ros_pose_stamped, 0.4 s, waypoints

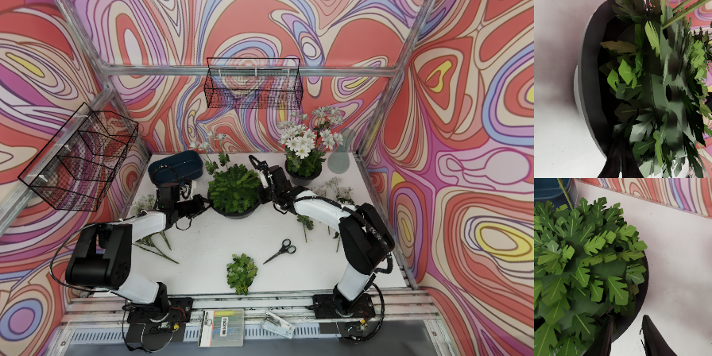R 397 -38 142, 67 37 -65, 46 -89 -4, 23. L 364 175 90, 55 -64 -54, -5 -67 74, 4. Camera -145 -34 857, 64 -2 -77, -2 -100 1
right_pose: {position: {x: 0.3969, y: -0.0380, z: 0.1420}, orientation: {x: -0.884, y: -0.206, z: -0.404, w: 0.115}}
right_gripper: {position: 0.0232}
left_pose: {position: {x: 0.3641, y: 0.1752, z: 0.0896}, orientation: {x: 0.872, y: 0.094, z: 0.271, w: 0.397}}
left_gripper: {position: 0.0038}

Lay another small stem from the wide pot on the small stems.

right_pose: {position: {x: 0.4385, y: 0.0310, z: 0.1620}, orientation: {x: -0.817, y: -0.231, z: -0.500, w: 0.168}}
right_gripper: {position: 0.0309}
left_pose: {position: {x: 0.3518, y: 0.1788, z: 0.0698}, orientation: {x: 0.888, y: 0.119, z: 0.234, w: 0.379}}
left_gripper: {position: 0.0033}
